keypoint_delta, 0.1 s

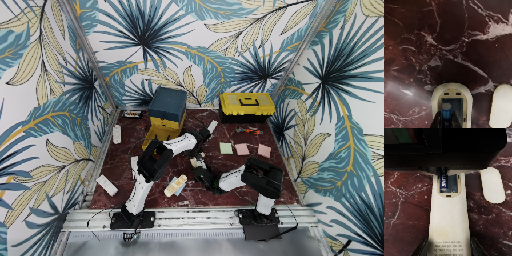R 78 886 378, -28 61 74, 93 -2 36, 43. L 40 867 459, -7 97 24, 93 -2 37, 9. Camera 901, 4 80 60, 100 -5 0

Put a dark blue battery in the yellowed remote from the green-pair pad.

R500500500540499515459501484 L500502500495501496506501501
